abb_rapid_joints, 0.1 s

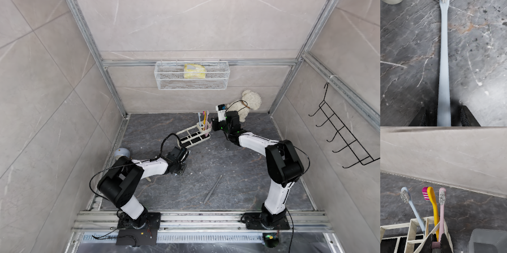R joints 22 108 70 16 -7 8, 511 -79 188, 81 46 -36, 43 -89 -17, 9. L joints -35 92 39 -13 -4 -6, 278 125 15, 38 -19 -91, -46 -89 -1, 33. Camera -135 56 877, 65 1 -76, 0 -100 -1
T_ROB_R: MoveAbsJ [22.0,107.8,70.0,16.5,-7.4,7.7], vmax, fine, tool0;
T_ROB_R: g_MoveTo 9.2;
T_ROB_L: MoveAbsJ [-34.6,91.9,39.4,-13.1,-4.0,-6.2], vmax, fine, tool0;
T_ROB_L: g_MoveTo 33.3;

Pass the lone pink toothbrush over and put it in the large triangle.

T_ROB_R: MoveAbsJ [21.9,108.1,70.1,17.4,-7.5,8.8], vmax, fine, tool0;
T_ROB_R: g_MoveTo 0.0;
T_ROB_L: g_MoveTo 34.3;
